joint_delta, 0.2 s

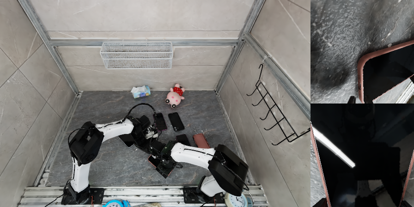R joints 55 85 44 -50 0 5, 128 -128 23, -2 -1 -100, 75 -66 -1, 71. L joints -43 117 81 -51 33 -3, 219 -21 36, -35 -41 -84, -54 -65 54, 12. Camera -117 -57 888, 64 -1 -77, -1 -100 0

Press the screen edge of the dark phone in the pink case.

R502489513472500502500 L500500500500500500499
